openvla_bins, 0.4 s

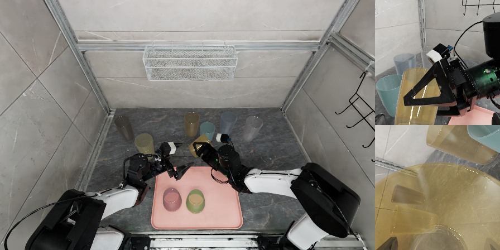R 56 107 765, -59 -37 72, 51 52 68, 76. L -11 118 667, 89 -35 30, 47 69 -56, 92. Camera 800, 0 -64 -77

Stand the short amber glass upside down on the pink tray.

138 129 109 117 93 150 96 127 128 128 128 128 128 254
